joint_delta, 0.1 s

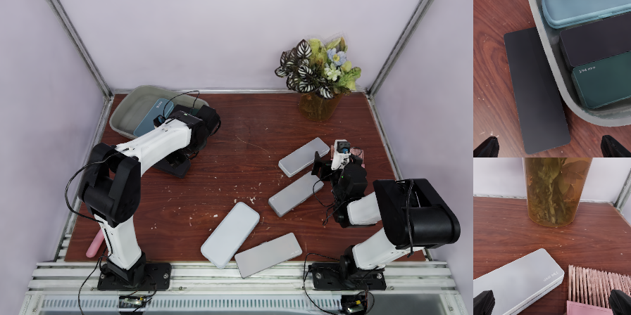R joints 3 92 11 66 5 -2, 362 -306 99, 96 -5 -26, -3 -100 7, 94. L joints -29 108 82 -58 -36 -81, 372 212 117, 36 48 -80, 80 -59 0, 84. Camera -111 10 846, 53 0 -85, 0 -100 0

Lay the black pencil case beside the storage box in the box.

L487561544429483357500
